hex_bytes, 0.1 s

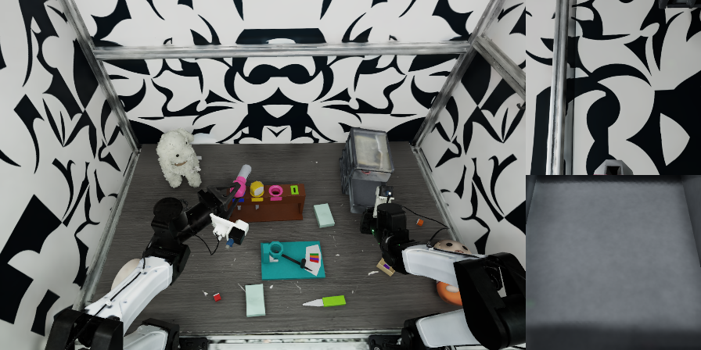R 343 798 496, 10 53 84, 99 0 -12, 30. L -70 624 447, 75 1 67, -4 100 3, 40. Camera 889, 0 78 63, 100 0 0

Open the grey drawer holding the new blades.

82D80083F800800800FFF800800800800800800FFF
